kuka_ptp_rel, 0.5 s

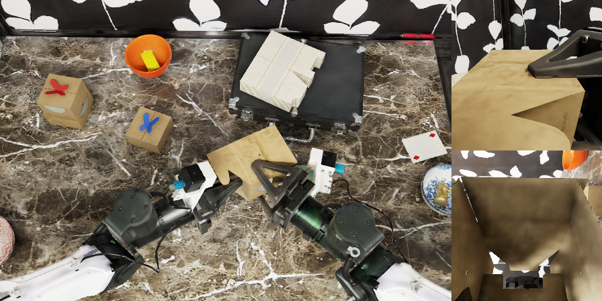R joints 39 68 20 47 -11 90, 268 -45 214, 65 76 -3, -3 -2 -100, 83. L joints -41 79 27 50 20 1, 262 0 208, 48 -88 -4, -88 -48 2, 9. Camera -1 -3 939, 40 2 -92, 1 -100 -2

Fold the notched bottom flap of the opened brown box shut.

R: GRIP(80.3)
L: PTP_REL {A1 13.09, A2 -14.58, A3 -8.42, A4 -6.40, A5 13.24, A6 0.48}
L: GRIP(10.2)
